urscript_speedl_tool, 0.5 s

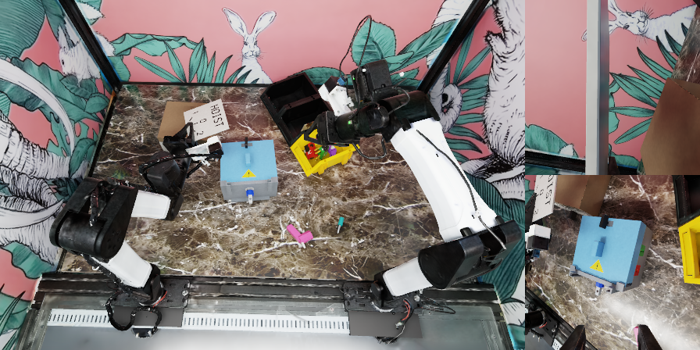R 121 592 417, -58 76 29, 81 52 28, 35. L -206 696 522, 15 -2 99, 21 98 -1, 3. Camera 875, 0 88 47, 100 0 0

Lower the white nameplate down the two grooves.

speedl(in_tool([0.120, 0.001, 0.071, 0.38, -0.07, 0.20]), a=5) # right
rq_move(158) # right
speedl(in_tool([0.103, 0.004, -0.053, 0.06, -0.33, -0.13]), a=5) # left
rq_move(255) # left
